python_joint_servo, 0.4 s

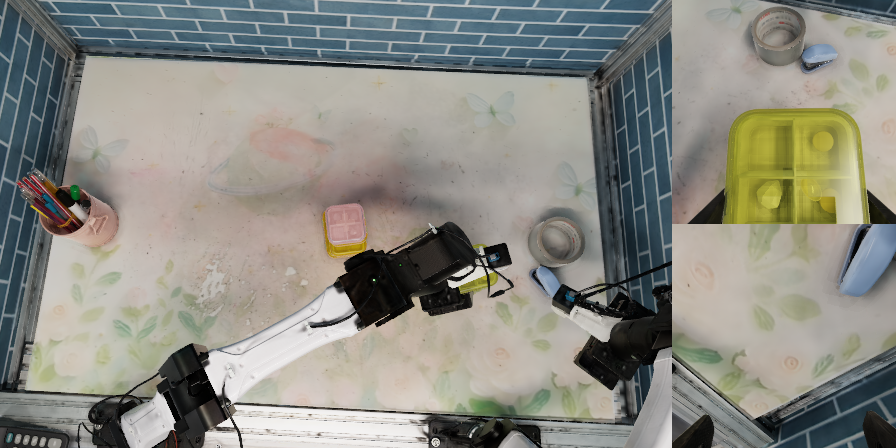R joints -38 83 69 -77 0 -93, 190 -453 136, -1 1 -100, 82 -58 -1, 88. L joints -58 131 125 -43 11 12, 287 -222 173, 18 -65 -74, -96 -26 -1, 70. Camera 174 -27 948, 23 1 -97, 5 -100 0
right.servo_j([-0.661, 1.453, 1.213, -1.339, 0.007, -1.618])
right.gripper.move(0.088)
left.servo_j([-1.011, 2.285, 2.182, -0.743, 0.192, 0.218])
left.gripper.move(0.070)

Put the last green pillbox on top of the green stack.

right.gripper.move(0.089)
left.servo_j([-1.016, 2.377, 2.211, -0.748, 0.186, 0.208])
left.gripper.move(0.066)
